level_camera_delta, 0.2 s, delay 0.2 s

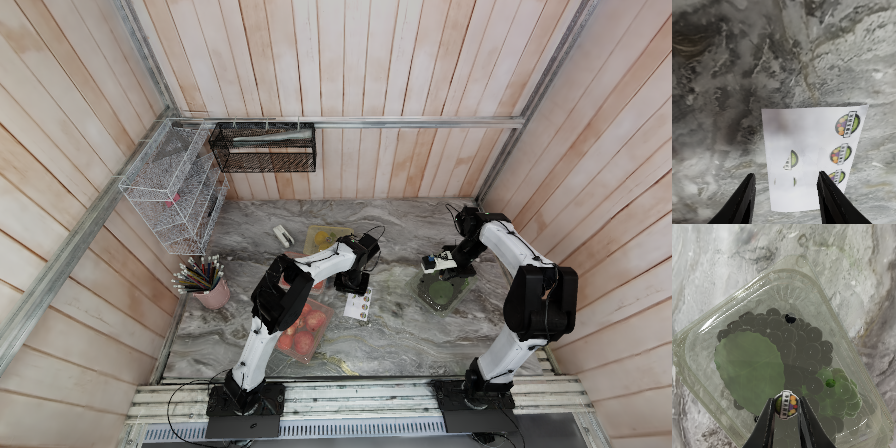R 337 786 439, -24 97 -6, -17 1 98, 18. L 53 868 422, 7 100 -2, 96 -7 -26, 45. Camera 901, 0 77 64, 100 0 0

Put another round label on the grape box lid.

R499504500500500500496 L501512499499499502501
